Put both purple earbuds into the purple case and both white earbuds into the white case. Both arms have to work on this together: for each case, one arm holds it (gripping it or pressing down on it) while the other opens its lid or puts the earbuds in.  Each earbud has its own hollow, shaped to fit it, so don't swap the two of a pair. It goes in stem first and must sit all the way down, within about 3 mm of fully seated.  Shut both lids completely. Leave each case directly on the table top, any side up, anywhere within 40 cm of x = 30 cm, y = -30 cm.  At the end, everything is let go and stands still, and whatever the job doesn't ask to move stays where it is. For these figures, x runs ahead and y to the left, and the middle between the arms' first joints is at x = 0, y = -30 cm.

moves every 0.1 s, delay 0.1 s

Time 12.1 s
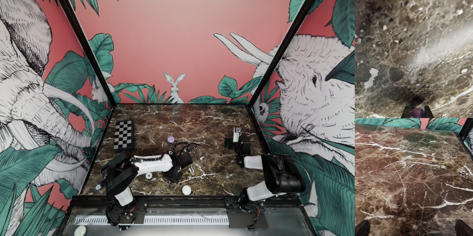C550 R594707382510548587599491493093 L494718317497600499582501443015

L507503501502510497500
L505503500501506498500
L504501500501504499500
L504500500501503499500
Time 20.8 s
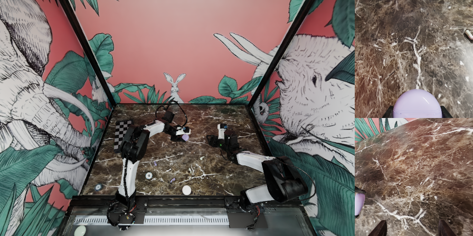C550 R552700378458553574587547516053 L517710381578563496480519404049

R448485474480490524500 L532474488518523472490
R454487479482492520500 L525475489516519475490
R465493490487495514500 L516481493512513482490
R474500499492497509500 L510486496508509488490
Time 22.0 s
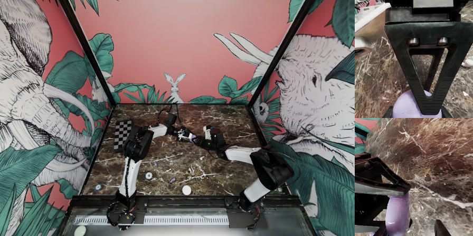C550 R528704374436555554569572508047 L527703376591537484466546418049

R494491506503500502500
R494492506503500502500
R495493505503500502500
R495493505502500502500
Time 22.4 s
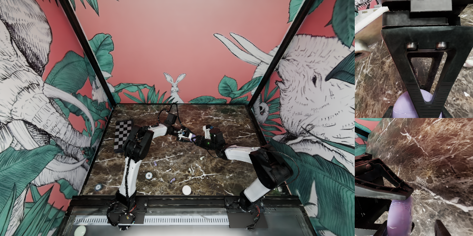C550 R527704374436554554569572509047 L527703376591537484466547418049

R496494504
R497496503
hold
hold
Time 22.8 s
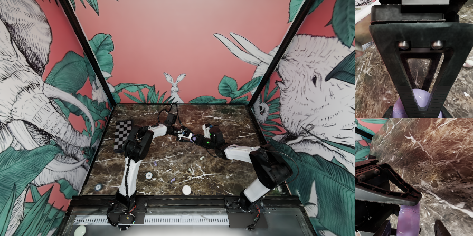C550 R526702376435552555567573510047 L527703376591537484467547418049

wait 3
R503501501501499500500
R506502503
R508504503
R508505502
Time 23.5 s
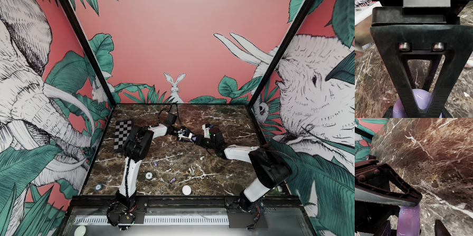C550 R526702376435552555567573510047 L527703376591537484467546418049

R509506500
R509507499
R509508497
R508510495
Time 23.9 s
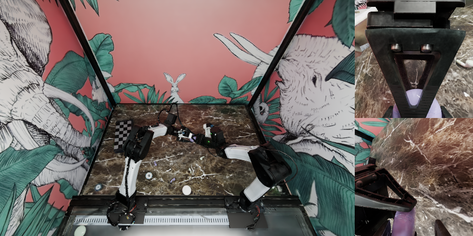C550 R528702378435551556567574511047 L527703376591537484467546418049

R508510493
R508510492499498498500
R508509492
R509508492
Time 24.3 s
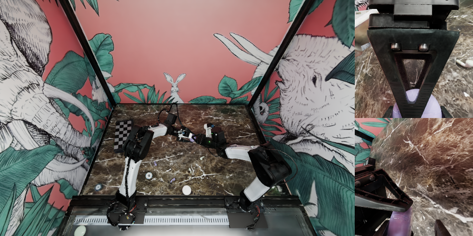C550 R529703378435551556567573511047 L527703376591537484467546418049

R509507492
R510506491
R511506491
R513506491
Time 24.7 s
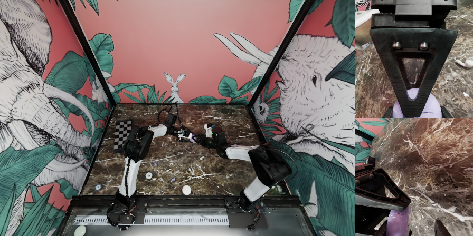C550 R529703377434551556567574512047 L527703376591537484467546418049

R514507491
R516508491
R516509492
R516509492 L499499502
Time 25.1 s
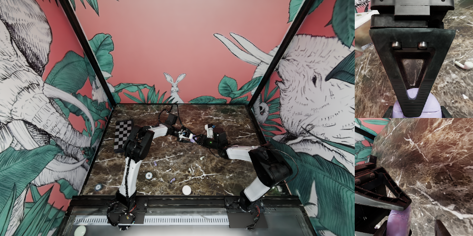C550 R530703376433550555566574513047 L528703375591537483466546418049

R517510492498501497500 L498499502
R517510492498501497500 L498499503
R519509491498501497500 L498499503
R519508490497502497500 L499499502
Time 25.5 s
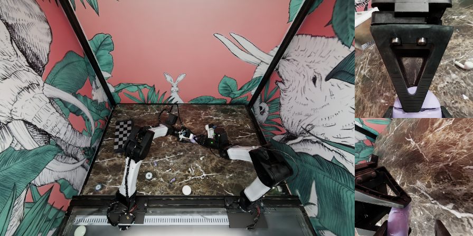C550 R531703376431548554565575515047 L528703375591538483466546418049

R519506489497502496500 L499498501
R519505488497502496500 L499498501
R515505488497501496500 L501498499
R511505490498500497500 L502498498
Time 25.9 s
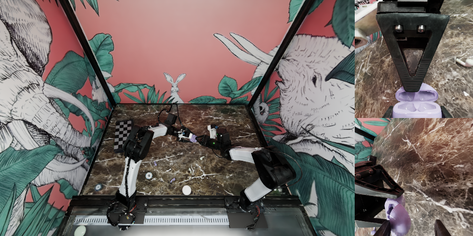C550 R534703375433550555566574513047 L527703376591538484467546418049

R508505491 L503498498
R508506492 L503498498
R508506492 L503498498
R508505492 L502498498
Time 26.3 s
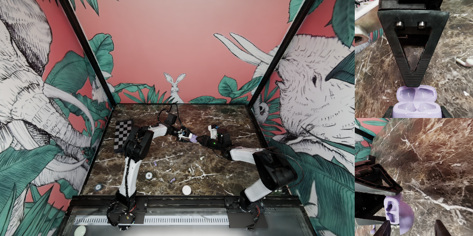C550 R535703375434550555566574512047 L527703376591538484467546418049

R506504493 L502498498
R502501496 L501498499
hold
hold
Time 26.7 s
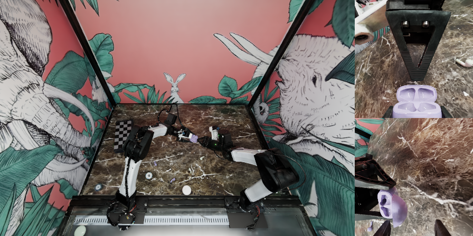C550 R537704373435552555568573512047 L527703376591537484467546418049

hold
R500495492499500499500 L493498499499497500490
R500490486497501498500 L487497498498494500490
R485492480494503493500 L466494492495485499490
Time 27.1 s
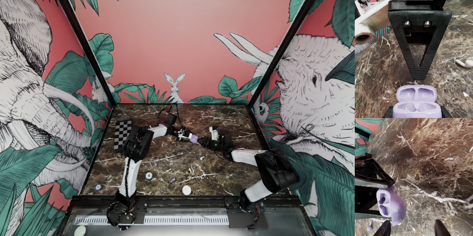C550 R537704372435553554568572511047 L527703375591537484467545417049

R470498478491505489500 L448490491494476498490
R456508476488507484500 L431487494493468497490
R455509481488511481500 L427483501495463496490
R457509486491514478500 L427482504495461496490
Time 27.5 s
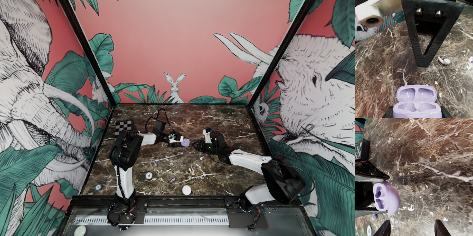C550 R525701362438562549574566510047 L510701367594535499486536408049

R460515486493516476500 L427484502495461495490
R463520485496516474500 L426485502494461494490
R465520485499516473500 L424487500494461493490
R465516486504514473494 L423488499493461493490
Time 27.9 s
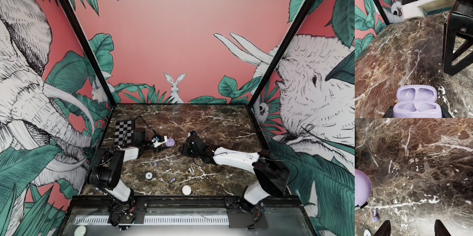C550 R504703354457576548588547504047 L483694363588530536528528408049

R464513486508513474494 L422489496493461492490
R465512485512512475494 L422490494493462491490
R465512485515510475500 L421493491493463490490
R466512486518509476500 L422496489492465489490
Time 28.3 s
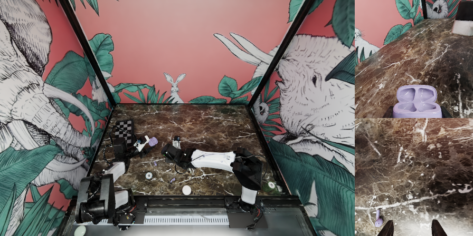C550 R489704348473580554595530503040 L461688361573524564560522423049

R467511487521507477500 L425498485491467487490
R471511488522505479500 L435501484491472486490
R475510490523504482500 L443503484492476485490
R482512493522503485500 L455506486493481486490
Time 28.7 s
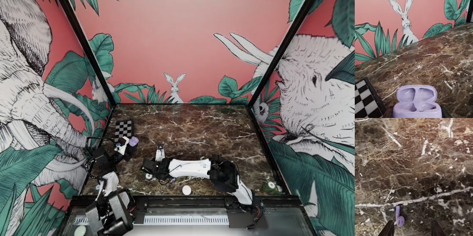C550 R473707342486573567599512507039 L436683357547519586586514450049

R485514496520502488500 L462507488494484488490
R495517500515503491500 L479508492495491491490
R500518502511503493500 L490508496496495494490
R503513503508503495500 L498508499497498497490
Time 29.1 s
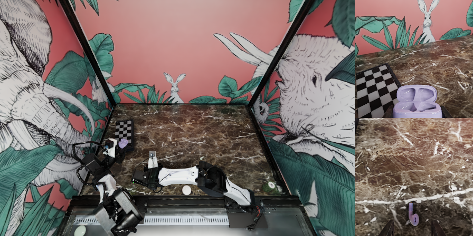C550 R467712339492564576600501509039 L425682354535518592593502464049

R502508503507503497500 L497507499498498498490
R501506502506503498500 L497507500498498499490
R501506502506502498500 L497507500498498499490
R501506501506502498500 L496507500498498499490
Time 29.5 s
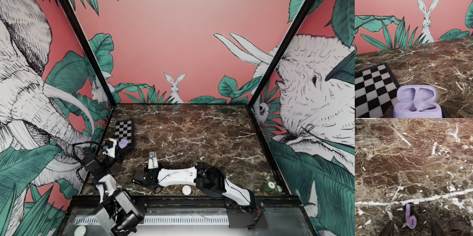C550 R467713340493563577600501509039 L425682354536518592593501464049

R501507501505502498500 L496507500498498499490
R501507500504502498500 L497505500
R500504499503501499500 L498502500
L498500500
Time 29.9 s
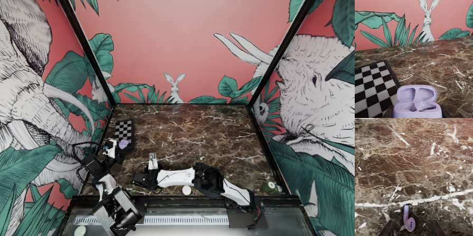C550 R468715340495560580600498507039 L425684354535519592593499464049

R499496500 L498500501
R499496501 L498500501
R499497501
R500498500
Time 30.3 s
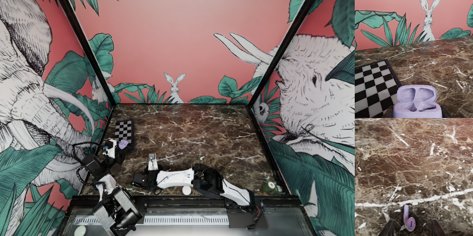C550 R468715340495559581600498507039 L424684354534519592594499465049

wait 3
R499504503
R497510506
R498512506
R499514504
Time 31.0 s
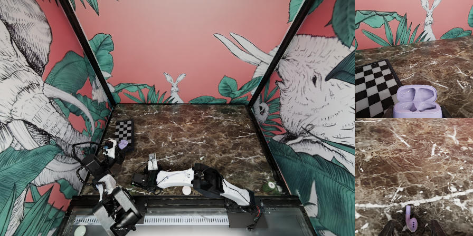C550 R467714340494559581600500507039 L424684354534519592594499465049

R500517502
R502520502498500497500
R503520502498500496500
R503519502498500497500
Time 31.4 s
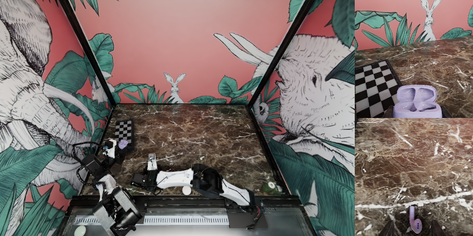C550 R466716340494559581600501507039 L424684354534519592594500465049

R502515502498499497500
R502512502
R502512502
R503512502
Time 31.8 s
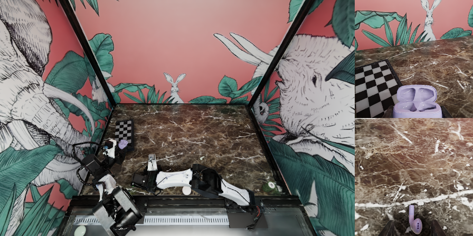C550 R466717340494558581600501507039 L424684354534519592594500465049

R504512502498500497500
R504512502498500497500
R504512501498500497500
R503510501
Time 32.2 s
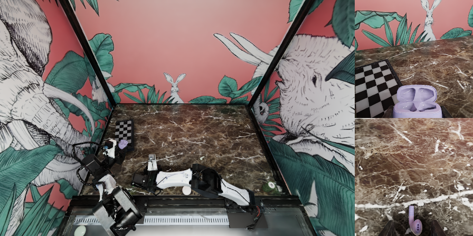C550 R466718341494559581600501507039 L424684354534519592594500465049

R502506499
R501503499
hold
hold
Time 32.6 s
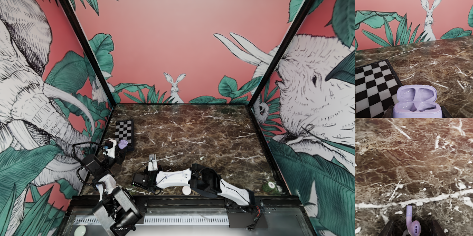C550 R466720341495560580600499507039 L424684354534519592594500465049

hold
R501500499500500500495
R501500499500500500495
R501500499500500499494
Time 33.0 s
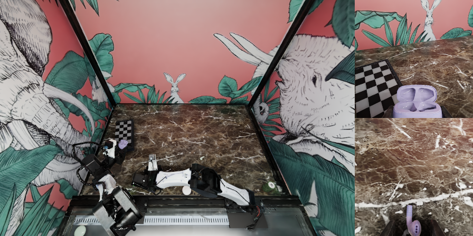C550 R466720341495560580600499507035 L424684354534519592594500465049

R501500499500500499494
R501500499500500499494
R501500500500500500494
R500500500500500500494
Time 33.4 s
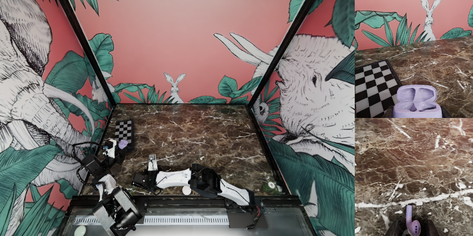C550 R467720341495560580600499507028 L424684354534519592594500465049

R500500499500499500494
R501500500500500500494
R501500500500500500494
R501500499500500499494
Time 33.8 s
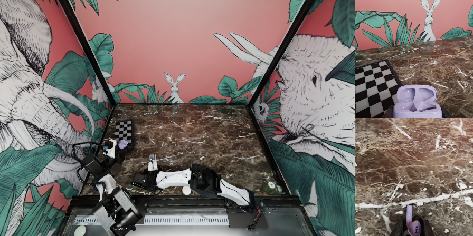C550 R466720341495560580600500507020 L424684354534519592594500465049

R501500499500500499494
R500500499500500500494
R500500500500500500495
R500500500500500500495
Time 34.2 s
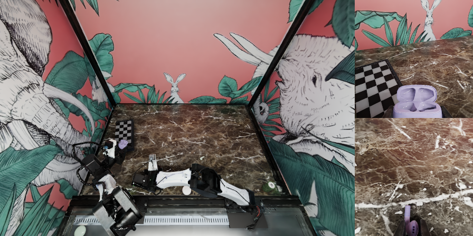C550 R466720341495559580600499507014 L424684354534519592594500465049

R500500500500500500495
R500500500500500500507
hold
hold
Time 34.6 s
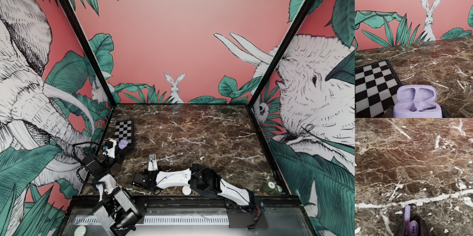C550 R466720341495559580600499507014 L424684354534519592594500465049

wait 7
R502487498498499499500 L503500498500502501490
R504475497496498498500 L506501497500503501490
R516464490484495493500 L522505491498513501490
R525453483474492491500 L538509484497522502490
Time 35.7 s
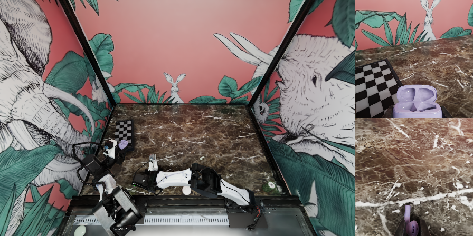C550 R469720339497563577599494509014 L425685354536520591593500464049

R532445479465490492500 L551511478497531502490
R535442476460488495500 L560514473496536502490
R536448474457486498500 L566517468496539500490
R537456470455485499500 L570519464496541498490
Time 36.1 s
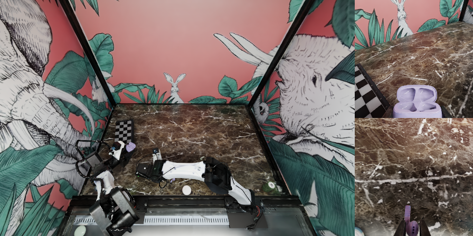C550 R480706335499587549597490520012 L439688349561526575577504436049

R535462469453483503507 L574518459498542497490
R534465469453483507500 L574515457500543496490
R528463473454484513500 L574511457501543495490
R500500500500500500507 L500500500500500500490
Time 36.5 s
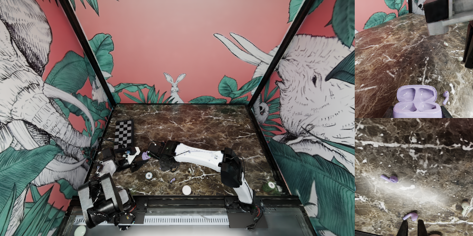C550 R491700330496599511595500531009 L459695340586529542544501410049

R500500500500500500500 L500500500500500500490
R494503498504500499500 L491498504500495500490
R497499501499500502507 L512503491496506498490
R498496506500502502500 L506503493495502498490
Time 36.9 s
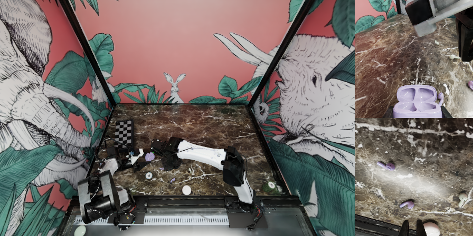C550 R493700328497600505594501533007 L461696340588529539539505408049

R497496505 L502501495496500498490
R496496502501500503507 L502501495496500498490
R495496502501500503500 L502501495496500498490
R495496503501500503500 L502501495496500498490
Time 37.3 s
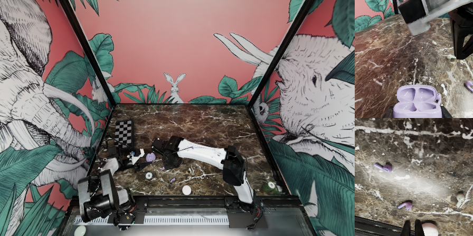C550 R494700329498600505595501532003 L462696339588529537538505407049

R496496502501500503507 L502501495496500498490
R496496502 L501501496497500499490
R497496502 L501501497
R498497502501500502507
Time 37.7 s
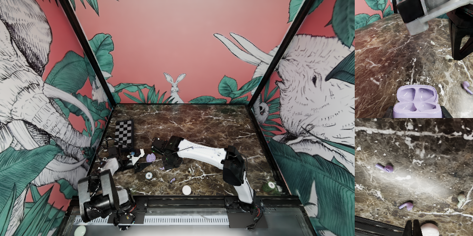C550 R493700329496600505595502532000 L462696338589529536538501407049

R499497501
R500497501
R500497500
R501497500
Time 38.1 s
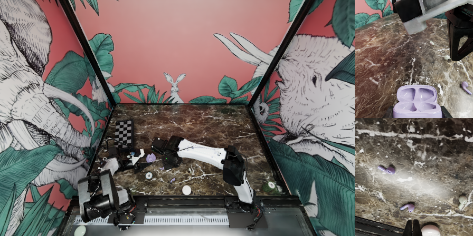C550 R493700330496600505595503532000 L463696338589529536538501407049

R501497500
R498499500501495504500 L498500500500499500490
R495501501502490508500 L495500500500497500490
R490503503505482514500 L491500500500495500490
R484504506507476520500 L489500500500493500490
R477504508511470525514 L487500500501492500490
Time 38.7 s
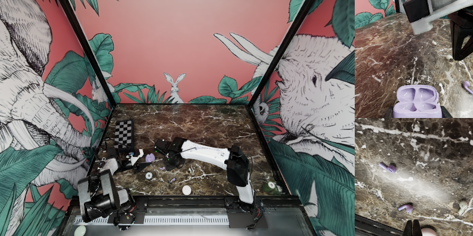C550 R494701329489599506591508541000 L461696338587529539541500409049

R470503510515466528512 L487499500501492500490
R465501511519464530519 L486499500500492500490
R462500512522463530512 L487499500500492500490
R461498512525464530519 L487499499500492500490
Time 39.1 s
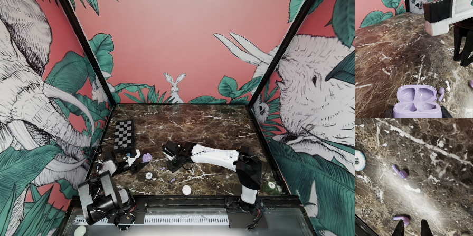C550 R492706330467594509572519567020 L456697339583529547549501413049

R461495512527465530513 L488499499500493500490
R462493511528468529514 L489499499500493500490
R464490511528471527508 L490499499500494500490
R467492510526476525500 L492499499500495500490
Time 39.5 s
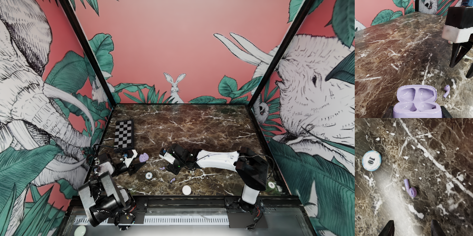C550 R486711332442581513539514591042 L452696339578529555557501418049

R470495509524480522500 L493499499500496500490
R475501507517486517500 L496500499
R480508505511491511500 L498500499
R485510504506495507500
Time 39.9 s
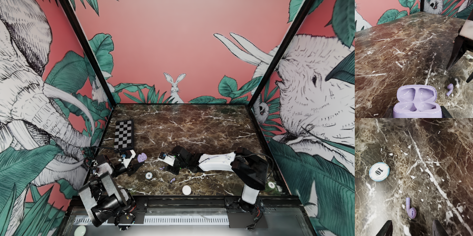C550 R481710334428568516524502597043 L450696339577529557560501420049

R490509502503496504500
R492506500501497503500
R493505500500498503500
R494507499
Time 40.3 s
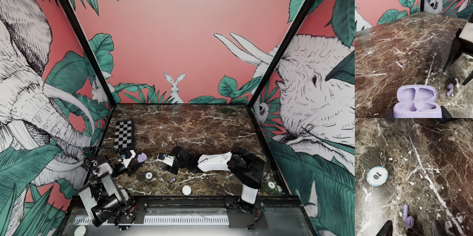C550 R479711335427566517522500598043 L450696339576529557560501420049

R495507499
R497507499
R498505499
R499502499
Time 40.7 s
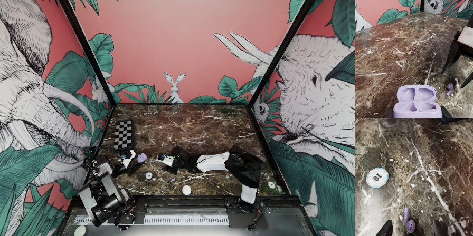C550 R478712335426565516521500598043 L450696339576529557560501420049

hold
hold
hold
R501506496499500498500
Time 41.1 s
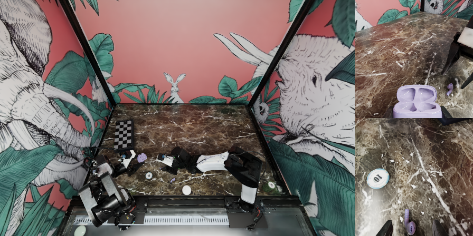C550 R478712335425564516521500598043 L450696339576529558560501420049

R502512493499499497500
R502513493499499497500
R502513495
R500511497
R498511498
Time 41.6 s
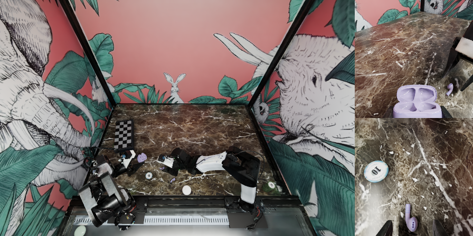C550 R479717334427566515521501598043 L450696339576529558560501420049

R498512498
R498511498
R498507498
R498504499
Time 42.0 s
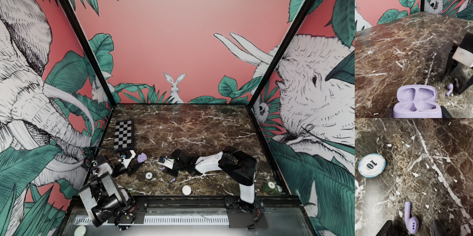C550 R479720334427566515521501598043 L450696339576529558560501420049

R499503498
R499503498
R500503498
R500503497
